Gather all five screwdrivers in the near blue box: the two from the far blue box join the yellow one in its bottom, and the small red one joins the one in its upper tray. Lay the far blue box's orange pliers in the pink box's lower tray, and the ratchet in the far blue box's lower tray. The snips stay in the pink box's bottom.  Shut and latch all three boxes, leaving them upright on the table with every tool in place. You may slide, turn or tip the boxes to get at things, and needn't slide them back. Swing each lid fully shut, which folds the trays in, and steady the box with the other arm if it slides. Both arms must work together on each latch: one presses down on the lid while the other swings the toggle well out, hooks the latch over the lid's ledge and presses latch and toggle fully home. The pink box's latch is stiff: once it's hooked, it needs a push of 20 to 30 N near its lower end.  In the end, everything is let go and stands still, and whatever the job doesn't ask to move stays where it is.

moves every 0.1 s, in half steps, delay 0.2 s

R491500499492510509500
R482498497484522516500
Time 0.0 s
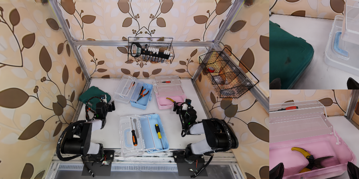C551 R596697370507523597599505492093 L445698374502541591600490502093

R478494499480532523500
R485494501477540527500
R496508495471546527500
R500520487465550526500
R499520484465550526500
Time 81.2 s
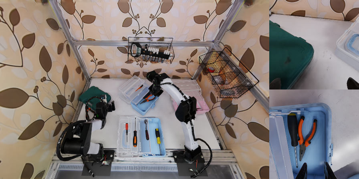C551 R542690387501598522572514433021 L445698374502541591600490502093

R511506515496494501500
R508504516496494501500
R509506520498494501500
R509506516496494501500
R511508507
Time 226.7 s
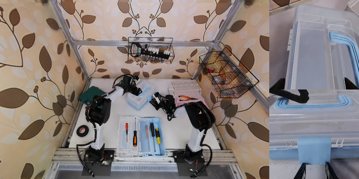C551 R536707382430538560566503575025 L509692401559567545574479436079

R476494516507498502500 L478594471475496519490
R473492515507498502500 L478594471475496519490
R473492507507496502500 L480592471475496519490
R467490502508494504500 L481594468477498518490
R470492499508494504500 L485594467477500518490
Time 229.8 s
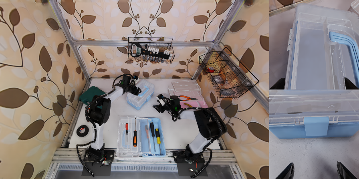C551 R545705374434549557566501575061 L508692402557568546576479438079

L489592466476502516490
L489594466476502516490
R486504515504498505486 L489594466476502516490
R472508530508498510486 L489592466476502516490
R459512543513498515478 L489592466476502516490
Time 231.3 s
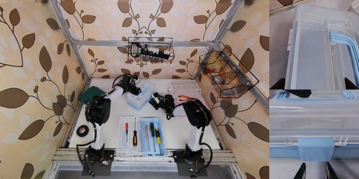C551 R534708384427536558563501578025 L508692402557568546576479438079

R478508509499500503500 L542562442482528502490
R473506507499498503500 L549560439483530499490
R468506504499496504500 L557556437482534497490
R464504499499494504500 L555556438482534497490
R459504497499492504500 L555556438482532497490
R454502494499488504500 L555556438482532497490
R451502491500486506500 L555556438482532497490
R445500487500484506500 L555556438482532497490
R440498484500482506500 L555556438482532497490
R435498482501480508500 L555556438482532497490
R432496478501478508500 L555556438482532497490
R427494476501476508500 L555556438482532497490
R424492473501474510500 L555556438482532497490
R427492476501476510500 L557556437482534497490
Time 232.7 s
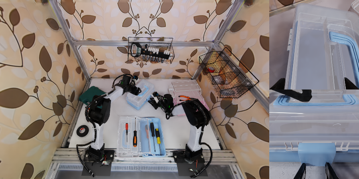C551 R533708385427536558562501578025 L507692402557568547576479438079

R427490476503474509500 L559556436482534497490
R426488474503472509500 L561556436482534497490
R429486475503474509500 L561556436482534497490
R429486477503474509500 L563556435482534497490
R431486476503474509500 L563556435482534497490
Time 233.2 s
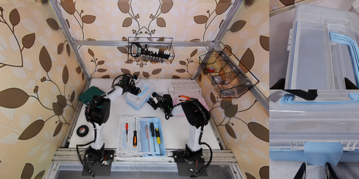C551 R531708384425536556561502579025 L506692403557568547576479438079

R431486476503474509500 L563556435482534497490
R431486476503474509500 L563556435482534497490
R431486476503474509500 L563556435482534497490
R431486476503474509500 L563556435482534497490
R431486476503474509500 L563556435482534497490
R431486476503474509500 L563556435482534497490
R431486476503474509500 L563556435482534497490
R431486476503474509500 L563556435482534497490
R431486476503474509500 L563556435482534497490
R431486476503474509500 L563556435482534497490
R439488482503478509500 L551560439483530499490
R449490485503482508500 L539564445482526502490
R457492491503486508500 L527568449480522504490
R465494495502490506500 L518572454481518506490
R475496500502492506500 L507576458480514509490
R482498504503496503500 L498580463478510511490
R490500508503500503500 L487582466479506513490
R498500513503504501500 L480586471478502516490
R508504516503506501500 L481586468478504516490
R516506522502510499500 L481586468478504516490
R525502511502510499500 L481586468478504516490
R531500498502508499500 L483586468478504516490
R543494484496506495518 L481586468478504516490
R543482477497504492518 L481586468478504516490
R537474477497502491510 L481586468478504516490
R520488485497500492500 L483586468478504516490
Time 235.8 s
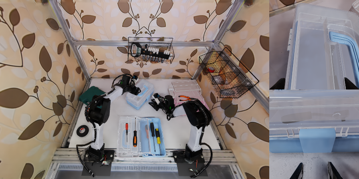C551 R536709382428539558563503577037 L506692403556568547576479438079

R517506482493500492520 L481586468478504516490
R516516480489500491520 L481586468478504516490
R520510479489500491510 L483586468478504516490
R518500485494500494500 L483586468478504516490
R516500486494500494500 L481586468478504516490
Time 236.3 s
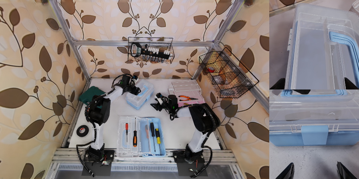C551 R541706379430543557564501577061 L506692403556568547576479438079

R514506485494500494500 L481586468478504516490
R514508485494498494500 L481586468478504516490
R512506485494498494500 L481586468478504516490
R510504491494500496500 L483586468478504516490
R504504492 L483586468478504516490
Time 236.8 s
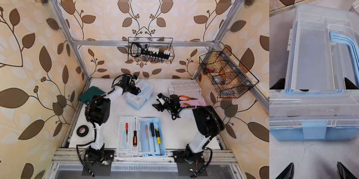C551 R544705376431546556564501577061 L506692403556568547576479438079

R501506496 L481586468478504516490
R501506497 L481586468478504516490
R500506500 L483586468478504516490
R500504500 L483586468478504516490
L481586468478504516490
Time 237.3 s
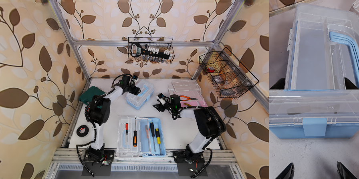C551 R545705375432548555564501577061 L506692403556568547576479438079

L481586468478504516490
L481586468478504516490
L483586468478504516490
R484506516504500505483 L481586468478504516490
R467512528509500510483 L481586468478504516490
R455516542513500515473 L481586468478504516490
R445512550516500518481 L483586468478504516490
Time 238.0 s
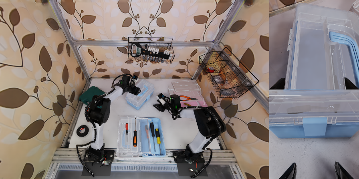C551 R545706376432548555564501577050 L506692403556568547576479438079

R447492557519502519482 L491584465479508513490
R452478560521502518491 L499580460478510511490
R462474551517504513495 L507578458478514509490
R468480542514504510500 L516576453479518507490
R475486532509504508500 L524572450478520505490
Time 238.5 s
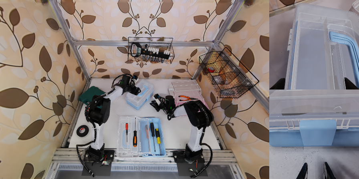C551 R536711382428541556562503578019 L506692403556568547576479438079

R478490528506504504500 L530570446480524504490
R480490523504502505500 L540566443480526502490
R478490518504500505500 L543564439481530500490
R477492514 L551560437480532498490
R476494510504500505500 L558558434482536497490
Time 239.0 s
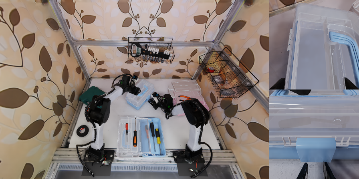C551 R533709385427537557562501579019 L506692403556568547576479438079

R474492511504498505500 L558558434482534497490
R472490511506498504500 L556560435482534497490
R473486513506498504500 L556558435482534497490
R473484513506498506500 L556558435482534497490
R471484514506496506500 L556558435482534497490
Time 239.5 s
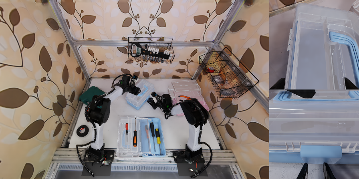C551 R530709385426536556561501579019 L506692403556568547576479438079

R466482513506496506500 L556558435482534497490
R462478513509494508500 L556558435482534497490
R458474514509494508500 L558558434482534497490
R452472514511492509500 L556558435482534497490
R447468513511490509500 L556560435482534497490
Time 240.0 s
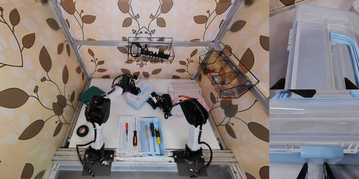C551 R530709385426537556561501579019 L506692403556568547576479438079

R446464514514490510500 L558558434482536497490
R442460511514488510500 L560558432482536497490
R444460510514488510500 L561560431482536497490
R446456509516488511500 L563558431482536497490
R451452510518490511500 L563558431482536497490
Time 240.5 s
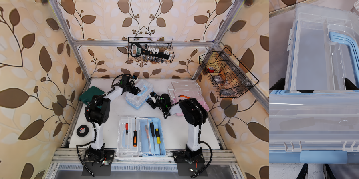C551 R529711386426538555561502579019 L505692403556568547577480439079

R453448511519490513500 L563558431482536497490
R458444514519490513500 L563558431482536497490
R461442517521492514500 L563560431482536497490
R466442518521492514500 L563558431482536497490
R468440517521492514500 L563558431482536497490
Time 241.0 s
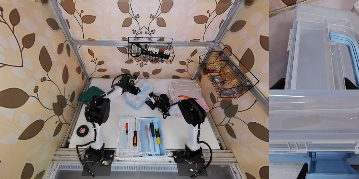C551 R526713385426540554560504580019 L505692403556568547577480439079

R470440518523492513500 L563560431482536497490
R472438518523492511500 L563558431482536497490
R472438518523492511500 L563558431482536497490
R474438517523494513500 L563560431482536497490
R474438517523494513500 L563558431482536497490
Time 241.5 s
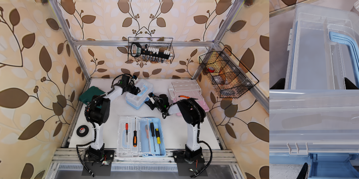C551 R525713385425540553559505580019 L505692403556568547577480439079

R474438517523494513500 L563560431482536497490
R481448513523496511500 L553562436481532500490
R489460510520500508500 L540566443482528502490
R496470506519504506500 L529570448480524504490
R503482503516506505500 L520574451479520507490
R514490497514508504500 L509576457480516509490
R523498492511510503500 L498580461478512509490
R541502484509510503500 L487584466478508511490
